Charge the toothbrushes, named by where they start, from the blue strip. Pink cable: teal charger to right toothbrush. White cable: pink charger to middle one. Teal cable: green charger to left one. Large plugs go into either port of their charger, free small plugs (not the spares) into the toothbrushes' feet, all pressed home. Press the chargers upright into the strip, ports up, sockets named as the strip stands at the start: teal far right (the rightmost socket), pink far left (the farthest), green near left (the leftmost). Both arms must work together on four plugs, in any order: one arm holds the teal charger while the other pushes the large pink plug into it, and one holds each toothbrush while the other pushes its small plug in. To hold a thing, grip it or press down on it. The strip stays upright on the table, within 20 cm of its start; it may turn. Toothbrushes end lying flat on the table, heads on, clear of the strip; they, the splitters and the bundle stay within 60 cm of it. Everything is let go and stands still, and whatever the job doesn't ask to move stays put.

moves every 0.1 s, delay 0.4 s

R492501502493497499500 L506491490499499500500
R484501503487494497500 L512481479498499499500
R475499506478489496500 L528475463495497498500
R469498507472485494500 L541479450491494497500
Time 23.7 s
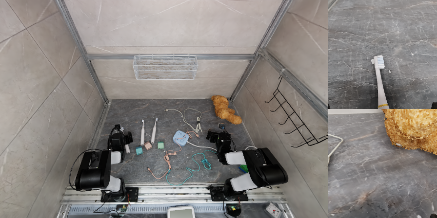C549 R596704374519537591598498481095 L428710371480550584597500524095

R469506502465483493500 L549497440483491496500
R470516494459482491500 L544510436478487497500
R471523488456481490460 L537516437477483498460
R472527484453480490460 L532516437479480500460
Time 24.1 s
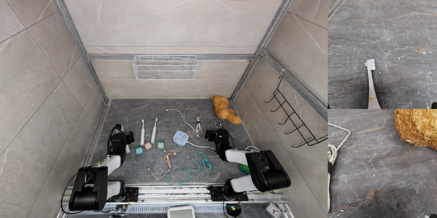C549 R593704376515545588599495485095 L433702368481548586597499522095

R473525481453480490460 L514520450484480502477
R474521480454480491460 L498521464490480504500
R474517478455480491470 L482514480496482504500
R474515476455480491489 L484503491500488503500
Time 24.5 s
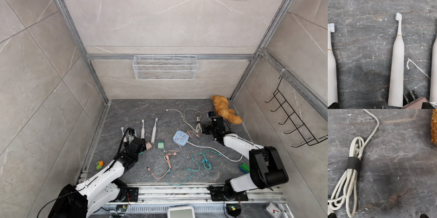C549 R581701383505571570599487506066 L460698349489562578598494518067

R474512474455480491500 L488495498502492502500
R473510473455480491500 L491494500503495503500
R479507470460483492500 L492494500502496503500
R486505468466486493500 L492494500502497504500
